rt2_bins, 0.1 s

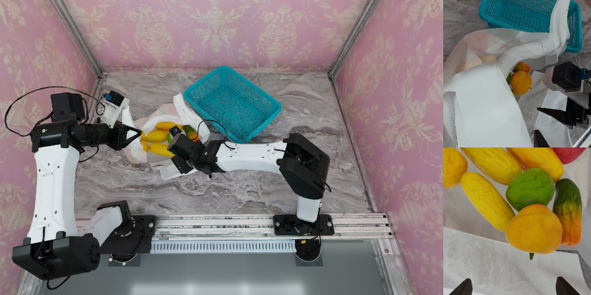R 228 103 105, 51 38 -77, 63 -78 4, 70. L 228 239 260, 51 -55 -67, -54 -81 25, 28. Camera -164 -15 872, 48 -1 -88, -1 -100 1

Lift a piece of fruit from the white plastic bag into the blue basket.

0 128 128 126 128 128 128 37 128 128 128 128 128 128 206
